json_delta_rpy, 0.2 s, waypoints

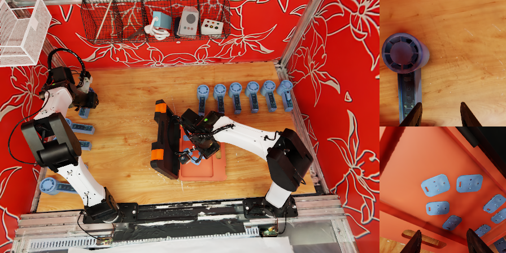R 226 -56 72, 9 2 -100, 79 61 9, 54. L 455 426 89, 44 -3 -90, -12 -99 -2, 48. Camera -103 5 888, 47 -1 -88, -3 -100 0

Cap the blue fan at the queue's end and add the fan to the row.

{"right": {"position": {"x": -4.3, "y": -1.4, "z": -14.1}, "rotation": {"roll": -0.9, "pitch": 4.6, "yaw": 0.0}}, "left": {"position": {"x": 7.1, "y": 24.8, "z": 12.4}, "rotation": {"roll": -2.1, "pitch": -4.5, "yaw": -1.2}}}
